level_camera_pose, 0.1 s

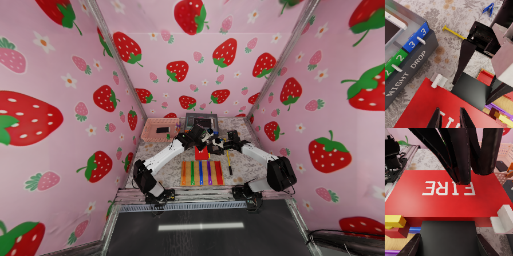R 138 718 387, -93 37 -1, -3 -5 100, 60. L 87 654 400, 54 76 38, 53 4 -84, 22. Camera 893, 0 77 63, 100 0 0
R534680347407537499497495600060 L522663350554576538553504416022

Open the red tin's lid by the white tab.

R533679342408534482481501598019 L520664349560577523535500406022
